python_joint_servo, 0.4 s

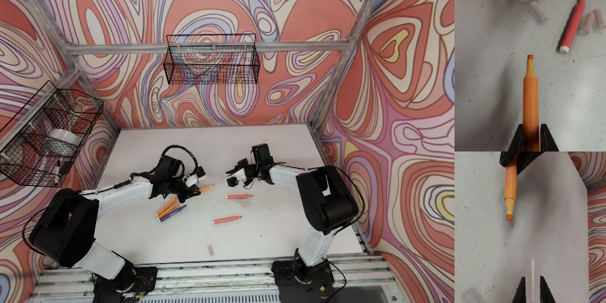R joints 19 103 54 1 -44 -94, 361 -63 86, 25 81 -54, 66 26 70, 14. L joints -27 93 50 -17 24 31, 298 74 62, 22 -58 -78, -91 -42 5, 14. Camera -86 -45 792, 63 -2 -78, -4 -100 -1
right.servo_j([0.327, 1.795, 0.948, 0.020, -0.762, -1.632])
right.gripper.move(0.014)
left.servo_j([-0.466, 1.616, 0.876, -0.296, 0.422, 0.543])
left.gripper.move(0.014)

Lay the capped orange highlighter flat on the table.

right.servo_j([0.355, 1.837, 0.931, 0.127, -0.817, -1.683])
right.gripper.move(0.000)
left.servo_j([-0.466, 1.542, 0.858, -0.281, 0.402, 0.505])
left.gripper.move(0.000)
